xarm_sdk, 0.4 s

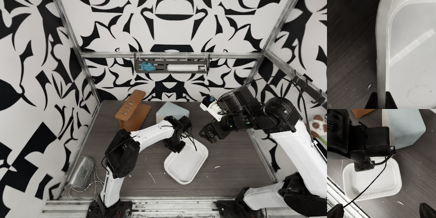R 217 -120 364, 42 37 -83, 65 -76 0, 87. L 263 -8 95, 4 -11 -99, -65 -76 6, 6. Camera -120 75 820, 69 -2 -72, -1 -100 2
right.set_servo_cartesian([216.8, -120.1, 364.2, -179.8, -34.1, 40.4])
right.set_gripper_position(846)
left.set_servo_cartesian([262.8, -7.6, 94.7, 176.6, -6.0, -40.0])
left.set_gripper_position(58)

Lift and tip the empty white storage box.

right.set_gripper_position(850)
left.set_servo_cartesian([327.0, -24.9, 208.7, 162.5, -24.8, -37.0])
left.set_gripper_position(0)
